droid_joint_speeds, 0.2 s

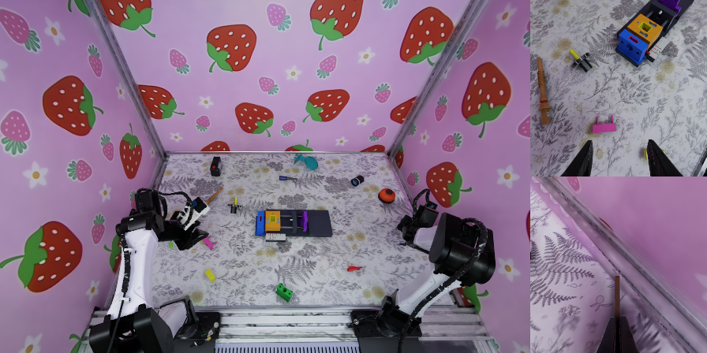R joints -29 101 34 25 8 8, 336 -525 20, 56 -49 -67, -66 -76 0, 4. L joints 17 64 54 -62 38 62, 240 269 183, 41 -53 -74, -79 -62 1, 48. Camera -123 66 883, 64 0 -77, -1 -100 0

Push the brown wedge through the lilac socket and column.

[0.03, -0.29, 0.07, -0.37, 0.01, 0.05, 1.00, -0.41, 0.20, 0.09, 0.45, -0.10, -0.83, 0.69]
